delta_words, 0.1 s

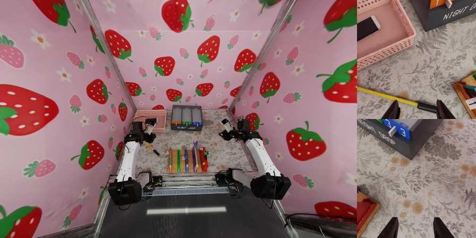R 351 689 419, -34 76 55, 85 0 52, 45. L -204 692 398, 27 79 55, 90 0 -44, 46. Camera 893, 0 77 63, 100 0 0

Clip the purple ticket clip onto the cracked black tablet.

R right 0 tipaway 0 open 1 L right 6 up 6 away 2 tipaway 3 cw 2 tipright 1 open 1
